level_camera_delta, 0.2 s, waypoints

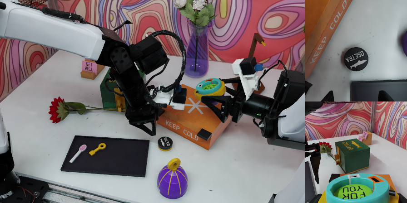R 159 406 532, -81 5 59, 59 1 81, 80. L 2 482 488, 37 93 -3, -11 1 -99, 47. Camera 566, 0 64 77, 100 0 0

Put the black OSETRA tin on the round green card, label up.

R500500500500500500459 L496511500499501504499
